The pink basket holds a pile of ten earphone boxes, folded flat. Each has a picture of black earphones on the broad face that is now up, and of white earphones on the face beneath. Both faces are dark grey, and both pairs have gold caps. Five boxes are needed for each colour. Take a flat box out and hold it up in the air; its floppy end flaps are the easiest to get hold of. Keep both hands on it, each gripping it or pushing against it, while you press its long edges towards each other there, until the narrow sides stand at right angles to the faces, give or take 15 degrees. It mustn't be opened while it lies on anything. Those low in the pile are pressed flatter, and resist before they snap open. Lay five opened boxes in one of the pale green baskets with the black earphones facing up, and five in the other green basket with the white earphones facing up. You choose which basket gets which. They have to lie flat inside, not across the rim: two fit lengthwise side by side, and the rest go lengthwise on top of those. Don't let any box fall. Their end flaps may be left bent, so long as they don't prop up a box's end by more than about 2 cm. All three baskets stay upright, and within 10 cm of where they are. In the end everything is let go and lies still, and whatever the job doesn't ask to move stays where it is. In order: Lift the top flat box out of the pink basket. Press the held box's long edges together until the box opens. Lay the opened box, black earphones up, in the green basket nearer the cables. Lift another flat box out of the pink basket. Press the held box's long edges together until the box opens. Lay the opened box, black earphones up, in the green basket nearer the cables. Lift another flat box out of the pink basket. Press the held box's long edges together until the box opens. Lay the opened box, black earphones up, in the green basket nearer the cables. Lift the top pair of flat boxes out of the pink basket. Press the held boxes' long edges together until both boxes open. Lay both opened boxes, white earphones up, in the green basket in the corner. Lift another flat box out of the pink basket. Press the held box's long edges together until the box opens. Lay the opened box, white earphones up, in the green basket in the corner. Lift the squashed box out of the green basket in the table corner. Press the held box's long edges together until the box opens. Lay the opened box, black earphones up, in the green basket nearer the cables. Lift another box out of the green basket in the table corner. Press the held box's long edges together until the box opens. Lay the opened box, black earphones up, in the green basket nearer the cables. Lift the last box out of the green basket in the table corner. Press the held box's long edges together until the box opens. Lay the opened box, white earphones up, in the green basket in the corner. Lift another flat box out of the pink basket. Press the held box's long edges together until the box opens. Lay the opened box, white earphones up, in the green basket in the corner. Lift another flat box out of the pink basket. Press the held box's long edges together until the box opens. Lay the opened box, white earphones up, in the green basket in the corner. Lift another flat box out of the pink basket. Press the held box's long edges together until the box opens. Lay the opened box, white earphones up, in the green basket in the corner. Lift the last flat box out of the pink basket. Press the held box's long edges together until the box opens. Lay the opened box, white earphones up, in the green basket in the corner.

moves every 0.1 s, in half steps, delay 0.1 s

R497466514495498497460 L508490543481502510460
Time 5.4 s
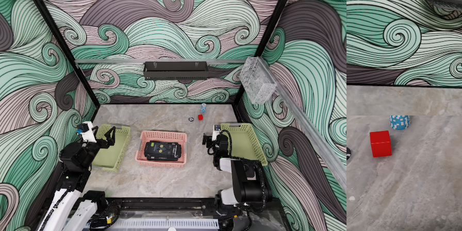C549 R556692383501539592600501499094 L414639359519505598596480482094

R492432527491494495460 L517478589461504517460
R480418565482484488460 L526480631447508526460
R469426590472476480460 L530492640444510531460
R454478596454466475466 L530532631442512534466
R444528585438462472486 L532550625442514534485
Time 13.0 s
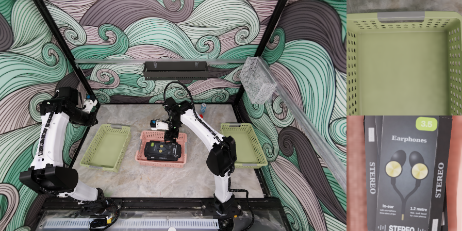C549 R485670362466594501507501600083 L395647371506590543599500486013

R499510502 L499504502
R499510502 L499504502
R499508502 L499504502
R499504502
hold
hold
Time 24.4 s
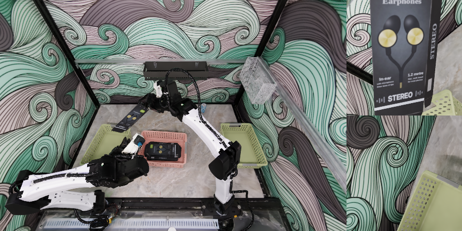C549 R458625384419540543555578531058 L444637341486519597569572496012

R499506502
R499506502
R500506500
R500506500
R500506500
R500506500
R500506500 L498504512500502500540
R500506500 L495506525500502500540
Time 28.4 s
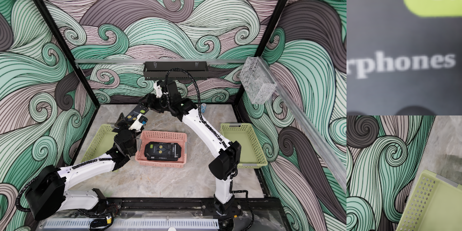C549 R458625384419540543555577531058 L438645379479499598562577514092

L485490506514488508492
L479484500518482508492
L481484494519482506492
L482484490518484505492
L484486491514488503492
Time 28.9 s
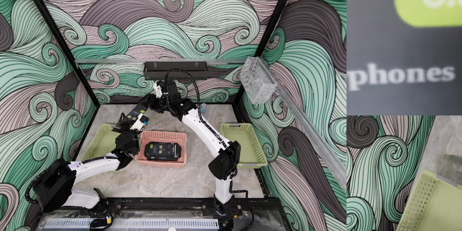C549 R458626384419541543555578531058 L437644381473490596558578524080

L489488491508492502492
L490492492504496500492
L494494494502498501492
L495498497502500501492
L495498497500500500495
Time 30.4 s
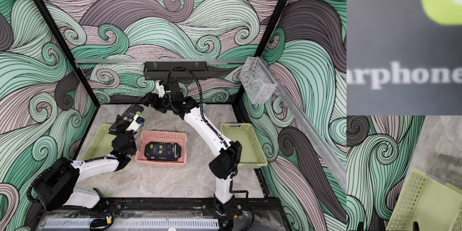C549 R462626385422545543559574532083 L428648382466490594552581528070

R521576479525464443500 L459566591444510501500
R520606477522458435500 L450574578436508492500
R523614474523454430500 L444588560430506486500
R527606467523448433500 L432602536423502478500
R528596461522444435500 L426612514420496472500
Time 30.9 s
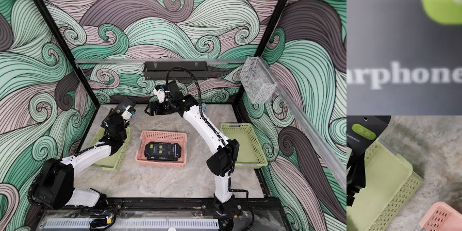C549 R467640383432565535571545554083 L413654396464517592553585505070

R531590456520440438500 L419614485417490463500
R535592453517436441500 L417612461417484456500
R539594451513434443500 L421608431416476449500
R542598448510432444500 L428604412417470443500
R544604442505428446500 L442602390421464440500
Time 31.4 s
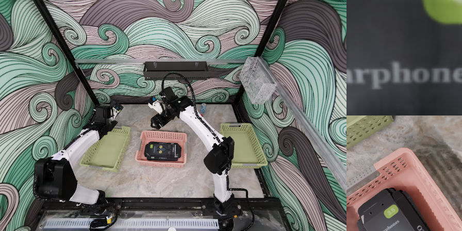C549 R473656376448582523557513581083 L393668394463561570571567479070

R545604440500426447500 L452600375423458437500
R548602438496424450500 L468598364427454437500
R552600435494422453500 L480592359431450434500
R540570449493442467500 L498566396449464451500
R525542463494464478500 L511538435467478468500
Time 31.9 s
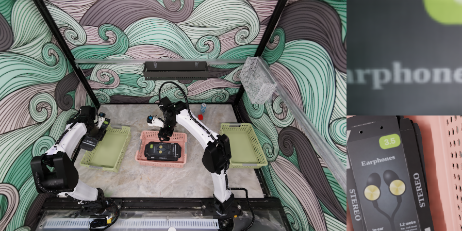C549 R481674367468595507520500598083 L379684373475592530594531483070

R511516476494480490500 L520514472483490481500
R507510479492490493500 L517506489491496488500
R507510479492494493500 L512502495493496492500
R506510481491496495500 L509502496492498493500
R504510484491496495500 L506502497494498494500
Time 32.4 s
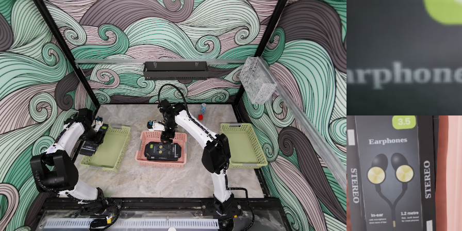C549 R482676365473596504509498600083 L380687367482596520597521488070

R504508489493498496500 L505506496495500497500
R502506492 L505506496
R497500496
R496496498
R496494500
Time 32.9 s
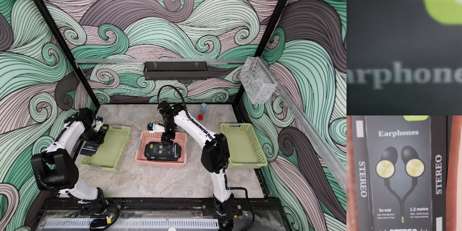C549 R483678364475597501508501600083 L381687367484597518597519488070

R497494501
R497494501
R497494501
R497496501
R497494501
R499496502
R498496504
R450518504503498504500 L499524502
R400540507504498505500 L499546502
R360566505503496504500 L500568500
R347582509503498504500 L500578500
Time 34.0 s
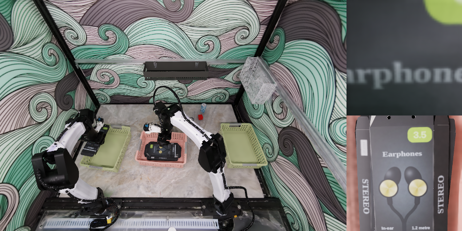C549 R474680363473596500505501600083 L381691367484597518597518488070

R367586513503502504500 L497574505
R387580518504504505500 L497568510
R425576520507506504500 L496562511506500501500
R448578519507508504500 L497558510506500501500
R476568519506508501500 L497550510
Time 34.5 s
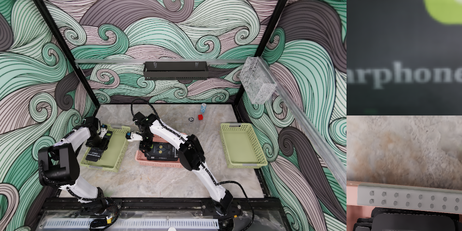C549 R450696362471596499501502600083 L382705366484598516598518487070

R489564519504506500500 L496544507
R498558517504506497500 L497536505
R504552514504504497500 L498532504
R507544513504504497500 L497522501
R508538511 L498514499
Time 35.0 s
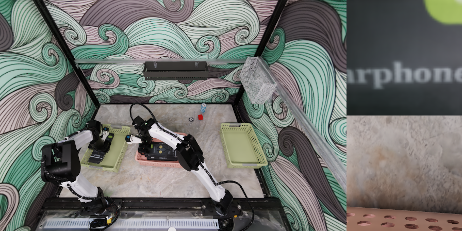C549 R448704363470595499502501600083 L381712367484597517597518487070

R506526515505504498500 L499508497
R506516515505504498500 L500508496
R506512515505504498500 L499508493
R507512513 L500508491
R508512511 L499508493
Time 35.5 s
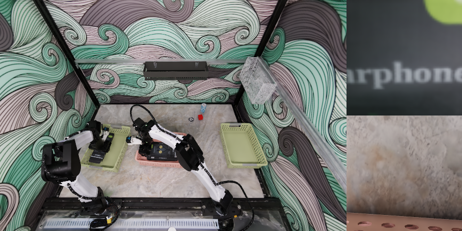C549 R448706363470595500502501600083 L381713367484597519597519488070

R508512511 L500504496
R507508508
R503502506
R503502504
hold
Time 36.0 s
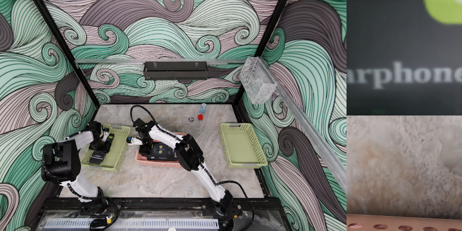C549 R448708364471596502503499600083 L381714367484597518597519488070

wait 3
R500496500
R500494500
R500494500
R498494499
R498494499
R498494499
R500494500
R500494500
R500494500
R498494499
R498494499
R498496499
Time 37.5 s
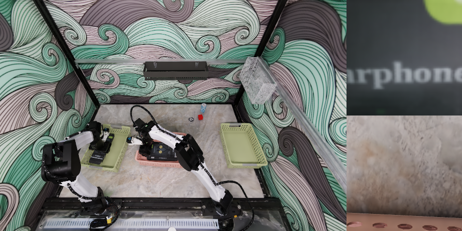C549 R449708364472596502504499600083 L381714367484597518597519487070

hold
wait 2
R500498500500500500462 L500500500500500500514
R500498500500500500462 L500500500500500500510
R499498502499500502480 L500500500500500500506
hold
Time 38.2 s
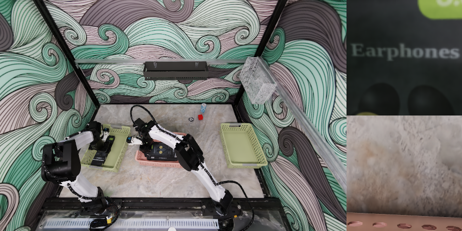C549 R449708364472596502504499600046 L381714367484597518597519487081

hold
hold
hold
hold
hold
hold
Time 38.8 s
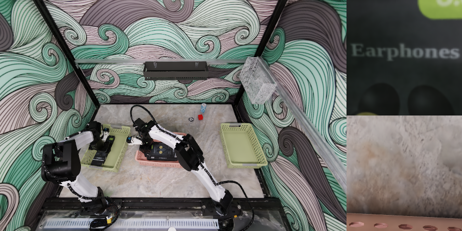C549 R448708363471596501503500600046 L381714367484597518597519487081

R500500500500500500538
R500500500500500500538
R500500500500500500520
hold
hold
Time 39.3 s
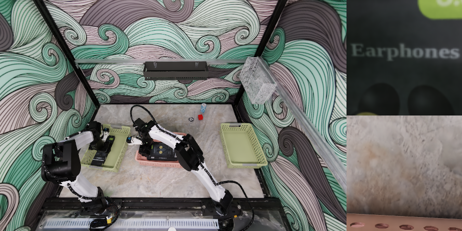C549 R448708363471596501503500600083 L381714367484597518597519487081

hold
R504468502
R506434501
R534412501500502496500
R566410496498502492500
R615418486494504483500
R643412485495504481500
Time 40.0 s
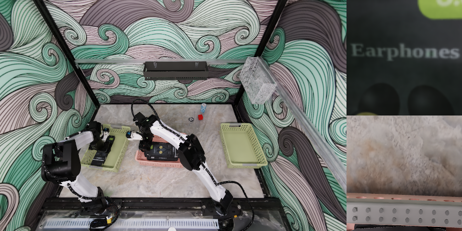C549 R452695365471596502505499600083 L381714367484597518597519487081

R658412482495502481500
R665420479495502479500
R616454480496498482500
R566488479495496484500
R528512483496494486500
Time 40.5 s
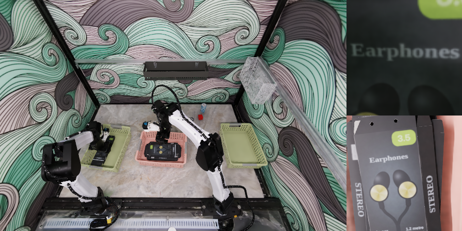C549 R478677365476597503511500599083 L381714367484597518597519487081

R511522481495494488500
R509520484496494491500
R508520486496496491500
R508516490498496492500
R505508496
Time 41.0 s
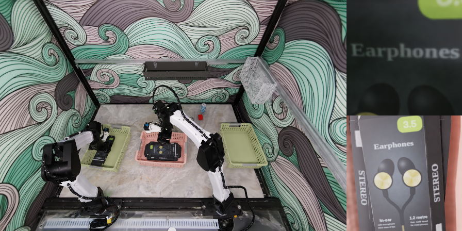C549 R479678364479598501509501600083 L381714367484597518597519487081

R503506499
R503506499
R500506500
R500504500
hold
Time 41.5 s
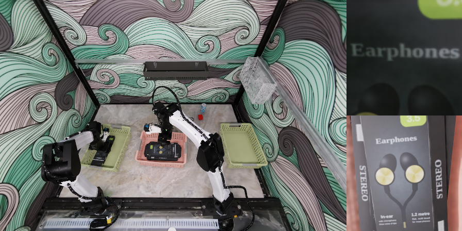C549 R480679363481598501508501600083 L381714367484597518597519487081

hold
R452524501502496505500
R404546500501492510500
R364566498501490514500
R344572505503490520500
R362570510505496521500
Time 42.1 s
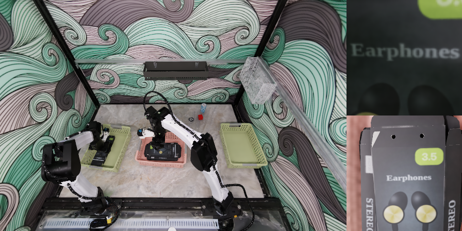C549 R468687361481598499501502600083 L381714367484597518597519487081

R380562514505498523500
R416560515505502519500
R436558517505504516500
R459550516502504513500
R473548512501504510500
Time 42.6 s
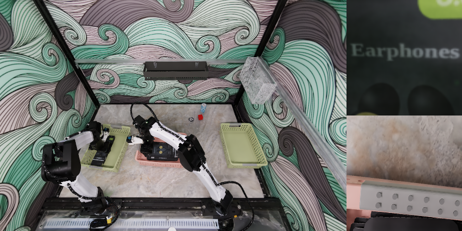C549 R452700361475597500497499600083 L381714367484597518597519487081

R482540508500504509500
R487532507498504508500
R487520507500504509500
R488516509500504509500
R489510508500504509500
